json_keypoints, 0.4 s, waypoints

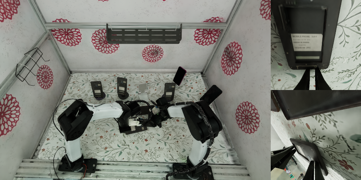R 254 -58 20, -10 71 -70, -16 -70 -69, 1. L 213 73 19, -2 4 -100, -96 -28 1, 10. Camera -148 -35 867, 63 5 -78, 6 -100 -2
{"right": {"points": [266.1, -142.7, 104.1, 255.3, -50.4, 27.5, 251.9, -65.0, 13.1]}, "left": {"points": [215.2, 68.5, 138.9, 198.8, 69.0, 19.1, 227.4, 77.5, 18.9]}}

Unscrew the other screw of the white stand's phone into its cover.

{"right": {"points": [266.0, -143.4, 103.3, 254.9, -53.8, 23.5, 251.4, -69.4, 9.4]}, "left": {"points": [215.9, 69.0, 138.9, 203.5, 70.4, 19.1, 222.7, 76.1, 18.9]}}
